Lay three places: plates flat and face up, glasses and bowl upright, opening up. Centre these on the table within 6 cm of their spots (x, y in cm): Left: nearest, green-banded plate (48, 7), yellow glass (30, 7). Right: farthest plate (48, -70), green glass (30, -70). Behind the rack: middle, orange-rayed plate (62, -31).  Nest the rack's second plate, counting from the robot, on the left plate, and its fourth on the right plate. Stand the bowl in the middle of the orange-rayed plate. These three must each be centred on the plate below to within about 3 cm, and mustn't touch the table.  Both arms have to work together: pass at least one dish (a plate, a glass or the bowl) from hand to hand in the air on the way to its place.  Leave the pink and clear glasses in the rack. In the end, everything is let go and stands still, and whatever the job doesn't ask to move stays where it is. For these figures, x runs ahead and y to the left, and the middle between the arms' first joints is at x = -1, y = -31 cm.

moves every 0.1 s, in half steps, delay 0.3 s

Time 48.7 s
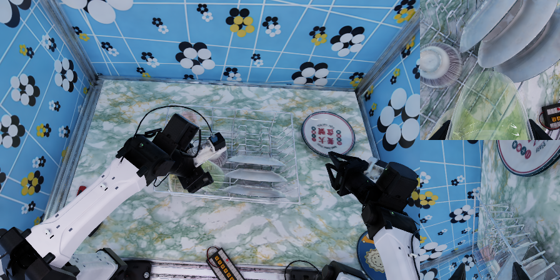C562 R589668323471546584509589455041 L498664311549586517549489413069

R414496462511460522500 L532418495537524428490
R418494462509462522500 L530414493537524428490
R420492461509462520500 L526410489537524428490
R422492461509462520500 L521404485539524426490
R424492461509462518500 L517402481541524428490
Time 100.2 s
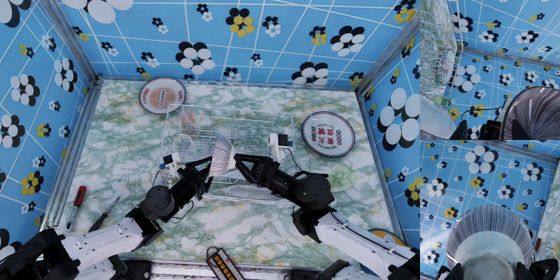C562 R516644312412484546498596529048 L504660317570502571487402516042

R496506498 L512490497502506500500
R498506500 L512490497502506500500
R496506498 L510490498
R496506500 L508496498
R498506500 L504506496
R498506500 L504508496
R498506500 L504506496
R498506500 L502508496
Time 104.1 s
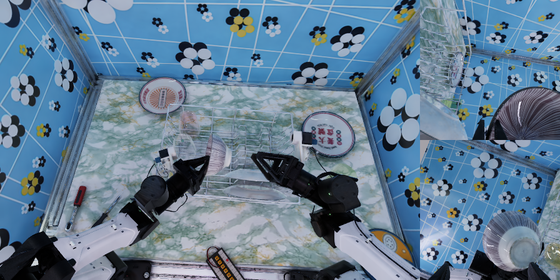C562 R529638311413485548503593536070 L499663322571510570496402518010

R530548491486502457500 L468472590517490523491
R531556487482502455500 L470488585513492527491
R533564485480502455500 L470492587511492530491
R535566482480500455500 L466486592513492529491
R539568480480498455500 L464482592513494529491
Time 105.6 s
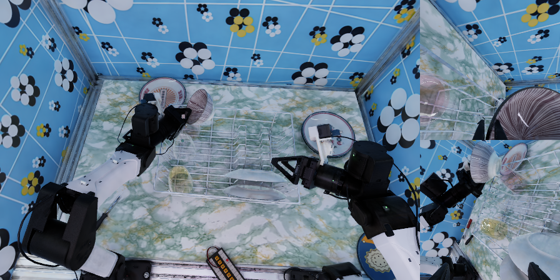C562 R543643310422537550557575533070 L484666364557535575542410510010

R537552474479494471500 L457488564511496522491
R541554472477494469500 L455492566511498524491
R549554474476494465500 L450492582511500528491
R539548472477496473500 L455488564511498520491
R541550468477494471500 L449492560509498522491
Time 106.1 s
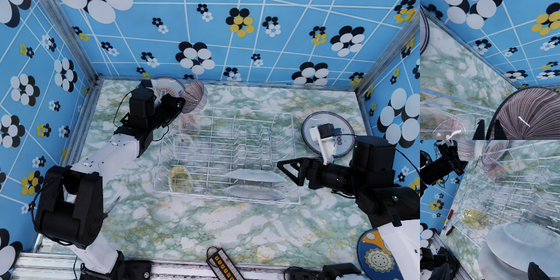C562 R549647310429553547570564532070 L478668376552541575556417506010

R545550466475494469500 L449496560509502526491
R553550468474494465500 L443496577511504530491
R541546466477496475500 L451494558509500522491
R540546462475496473500 L444500553509502524491
R544546462475494471500 L442504553507504526491
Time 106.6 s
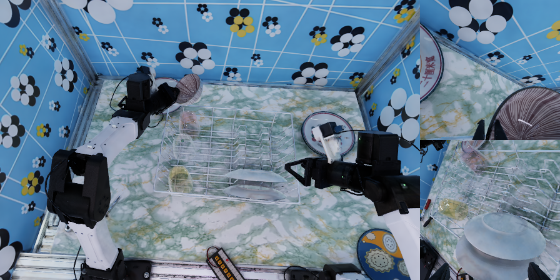C562 R556650310440566544580551532070 L472671389548546575568427502010

R553544466475494467500 L437504569509506530491
R559546465472494463500 L427510569511506534491
R560548461472494461500 L421516564510506536491
R558546459472494463500 L426516555508506536491
R562546455470494463500 L428518553508508536491
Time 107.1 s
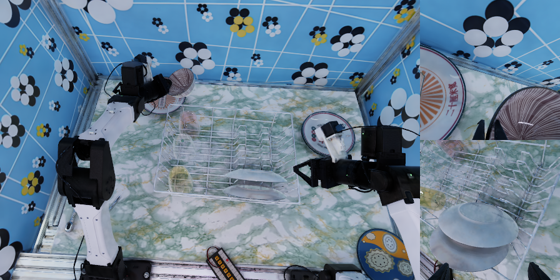C562 R563653310452578541587536533070 L463675401543551574579439496010

R562544455470492463500 L430520547510508536491
R560542455470492465500 L432522543507508534491
R542536456473494475500 L445512526505504524491
R538534456473496479500 L451510522505502520491
R534532456473498481500 L457506518505500518491
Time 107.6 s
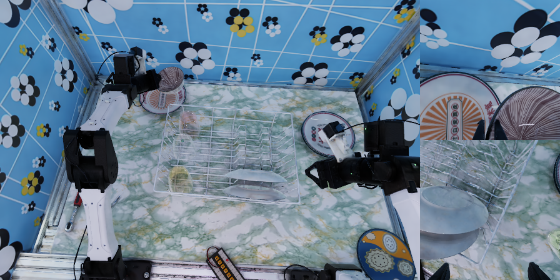C562 R573657310470588536592517535070 L452682412537557574590457488010

R532530459473498483500 L459502524509500518491
R530530459473498485500 L457502522507498516491
R526528459473498489500 L457502520507496514491
R522528459474500491500 L459496518504494510491
R518526457476500493500 L461492516506494508491
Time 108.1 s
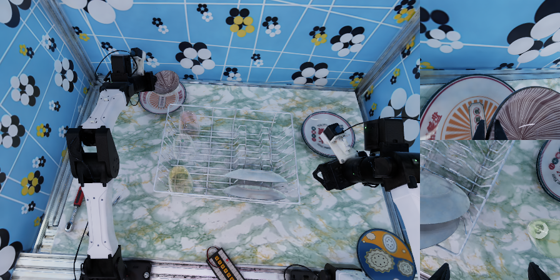C562 R579659310482592533593505537070 L447688415535560572593468481010

R516526457476500495500 L463492516506492508491
R516526457476500495500 L465494516506492508491
R516526457476500495500 L465496516506492506491
R514526457476500497500 L467492515506492506491
R510524458476502499500 L469484515506492504491
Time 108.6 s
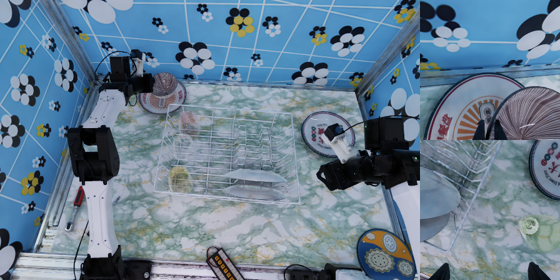C562 R582659310487594532592499538070 L445691417533561572594473479010

R508524458476502499500 L469476515508492504491
R506524458476502501500 L471472515508490502491
R504524460476502501500 L471474513506490502491
R504524460476502501500 L473474513506490502491
R504524458476502501500 L471474513506490502491
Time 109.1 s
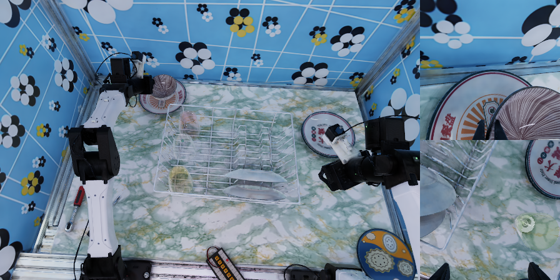C562 R583659309490594532592497539070 L444694417533562571594475478010

R504524458476502503500 L473476513506490502491
R504524458476502503500 L473476513506490502491
R504524458476502503500 L473476513506490502491
R502524458476502503500 L473476513506490502491
R502524458476502503500 L473476513506490500491
R502524458476502503500 L474478511506492500491
R502524458476502503500 L480484507504494500491
R502524458476502503500 L488486507
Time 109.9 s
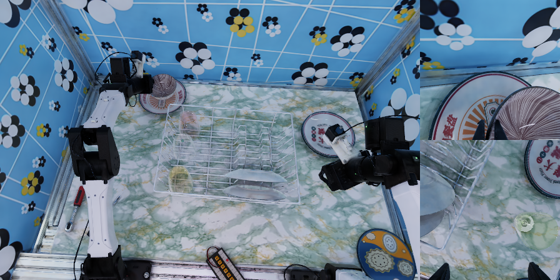C562 R583660309490594532592496539070 L443693417532562572595476479010

R502522462478502503500 L494488506
R501518468482500503500 L496488506
R499514476486500503500 L496488504
R497510480490498502500 L496488504
R497510482490498502500 L496488504
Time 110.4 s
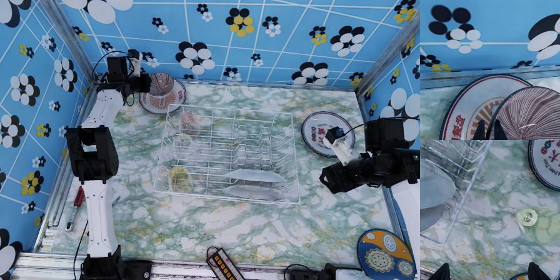C562 R584661307490596527593499538070 L441692418530561573595476480009

R497508482490500502500 L496488504
R497508484492500502500 L496488504
R497508484492500502500 L496488504
R497508484492500502500 L496490504
R497508484492500502500 L498488504
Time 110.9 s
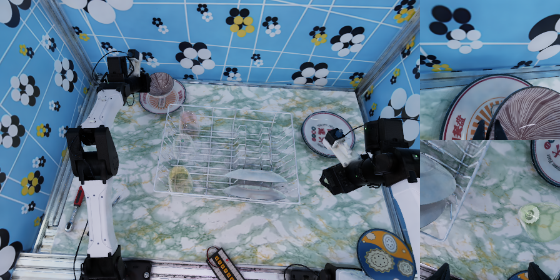C562 R584661306490596525592499538070 L441692418530561573595476481009

R497506484492500502500 L496496504500498498491
R497508484492500502500 L496502502498496498491
R497506486492500502500 L494516500494496498491
R497508486492500502500 L492536496488494499491
R497508486492500502500 L492550496488496499491
R497506486494500502500 L494554492488496499491
R497506486494500502500 L494550492488496499491
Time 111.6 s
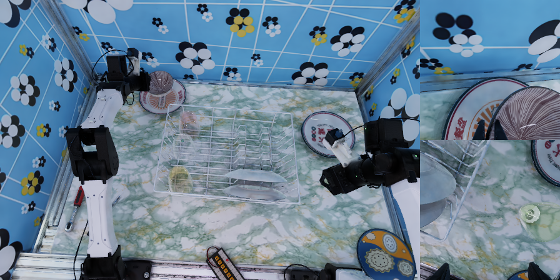C562 R584662306490596525592500538070 L440691419529561574595477481009

R497506486494500502500 L494536492490496498491
R497506486494500502500 L496534492492498498491
R497506486494500502500 L496534492494498498491
R497506486494500502500 L496536494494498498491
R497506488494500502500 L496538494494498498491
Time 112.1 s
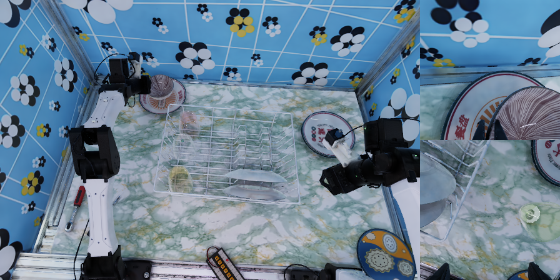C562 R584662306490596525592500538070 L440696419528563572596476483009

R498504490 L496542494494498498491
R498504492 L496542494494498498491
R498504496 L496536494
R498504496 L496532492
R498504498 L496528492
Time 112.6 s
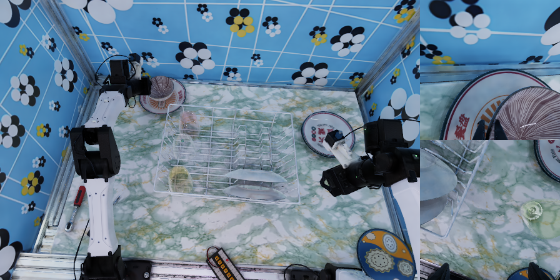C562 R584662305490597523593501538070 L440698419528564571596476483009

R498502498 L496528492
R498504496 L496528492496498498519
R498504498 L496528492496498498519
R498504498 L496530492494498498515
R498502498 L497536486490498498500
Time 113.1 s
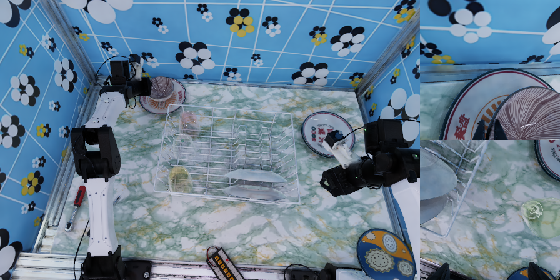C562 R584662305490597522593501538070 L440699419528564572596476483011

R498504498 L497540482488498499500
R498504498 L497540482488498499500
R498504498 L497540482488500499500
R498504498 L497540482488500499500
R498504498 L497540482488500501500
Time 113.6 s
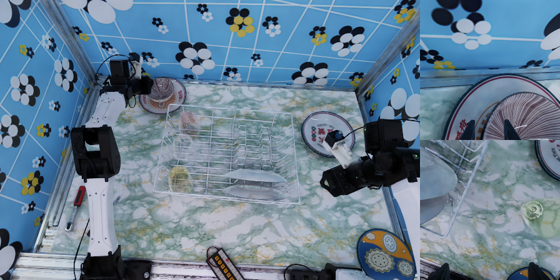C562 R584662305490597522593501538070 L440698420528562573596476483027

R498502498 L497540482488500499500
L497540482488500499500
L497540482488500499500
L497540482488500499500
L497540482488498499500
L497538482490500498500
L499534486490500500500
L500524490494500500500
L500518492
L502518492
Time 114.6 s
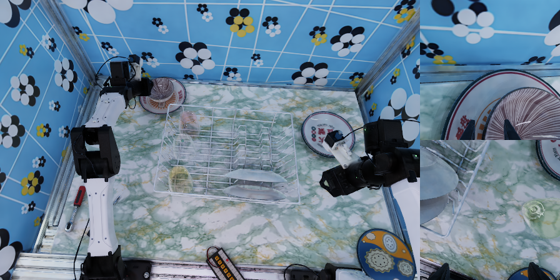C562 R584662304489597522593501538070 L439700419528563572596476484027

L500518492
L500518492
L500518492
L500518492
L500518492
L500518492
L500512494
L500508498
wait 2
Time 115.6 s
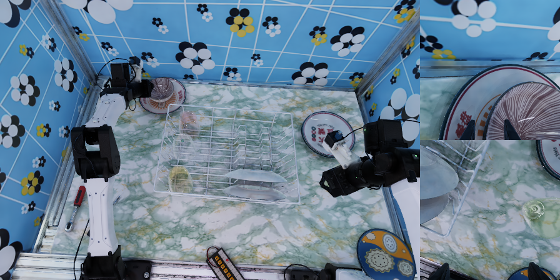C562 R584662304489597522593502538070 L439702418528565571596475485027

L500496500
L500490500
L500476500
L500458498
L498434494
L496408492
L489394486502496494500
L483378479504494490500
L477386475505488480500
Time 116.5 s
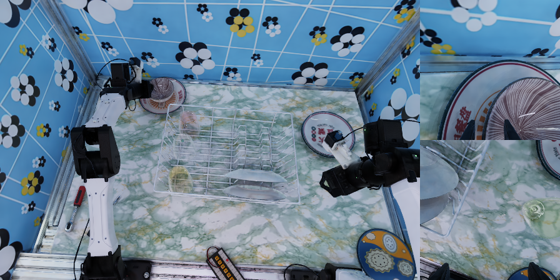C562 R584662304489597522593502538070 L439702417528566569596475485027

L475408469505484472500
L475452467500480462500
L477482473498478456500
L479492477500478454500
L479484479502476454500
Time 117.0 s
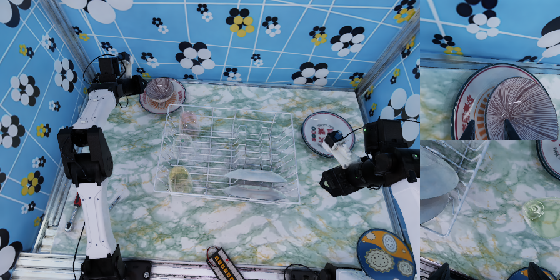C562 R584662304489597522593502538070 L434692412529566570594466493027

L479468483506476454500
L479456489510476454500
L478454491512476455500
L477462489510476456500
L488456497511484468500
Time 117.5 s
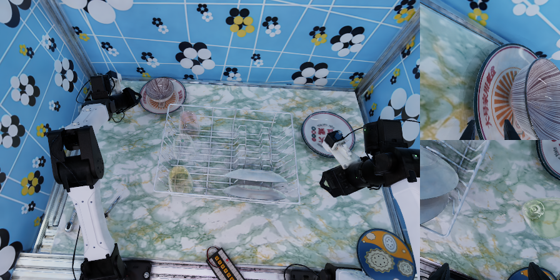C562 R584662304489597522593502538070 L429703404534565568582444512027

L490458498511484470500
L494456502513486471500
L494464496511486471500
L494466500509488476500
L496464506509490480500
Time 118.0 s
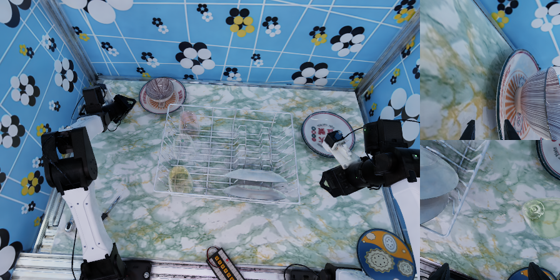C562 R584662304489597522593502538070 L424707400538557573562426526027

L500466508509492482500
L504474506507494484500
L506482504505494486500
L508488506506494490500
L508490506504496492500
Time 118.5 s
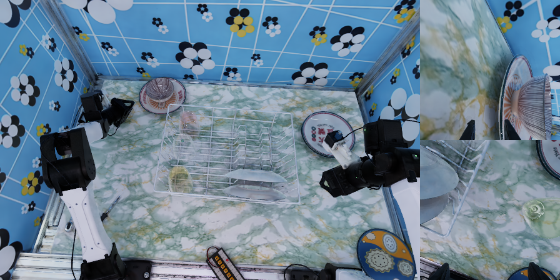C562 R584662304489597522593502538070 L422708399539551577549418530027

L508492506504498496500
L506492504
L506496502
L504498502
L504498502
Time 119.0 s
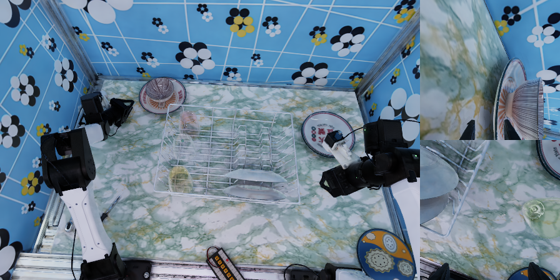C562 R584662304489597522593502538070 L422707399539548579543415530027

L504498502
L506498502
L504498502
hold
hold
hold
L504498500
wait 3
L504502504500504500500
L506502508500508500500
L515506515500512500500
L519512521500518500500
L529520525498518500500
L537526520498518500500
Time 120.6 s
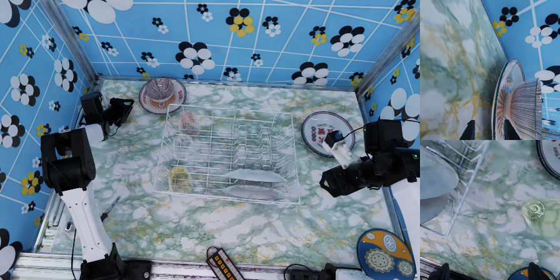C562 R584662304489597522593502538070 L423706400539546579542414529027

L535520512496516500500
L534518508498512500500
L530512509498508502500
L527510511500506502500
L521506511
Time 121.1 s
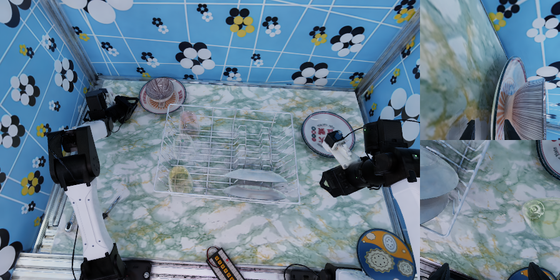C562 R584662304489597522593502538070 L427709404545546576544414526027

L517504513
L515502515
L515502517
L513502515
L513502515
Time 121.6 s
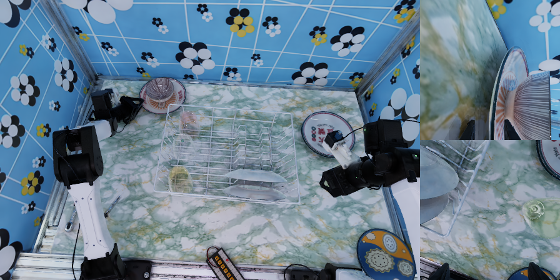C562 R584662304489597522593502538070 L431711404547547575544414526027

L509502516
L505500514
L503500512
L501500512
L501500512
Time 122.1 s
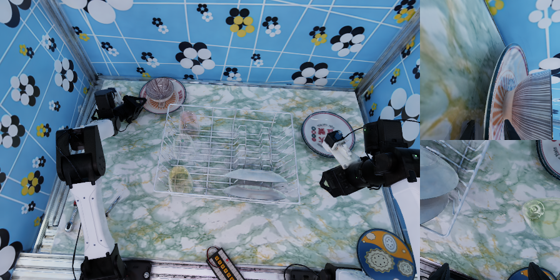C562 R584662304489597522593502538070 L433711405548547574545414525027

L501500512
L500500510
L502500510
L502502508
L502502506
L500502506
L500500506
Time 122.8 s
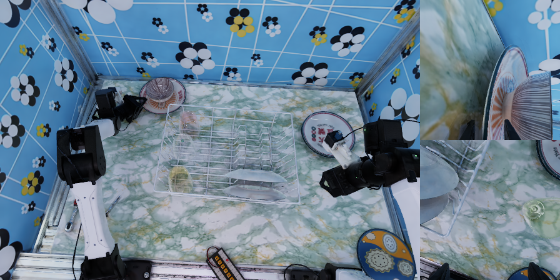C562 R584662304489597522593502538070 L434711406547547575545414525027

L500500506
L500500506
L500502506
L500500506
L500502506
L500500504
L502500504
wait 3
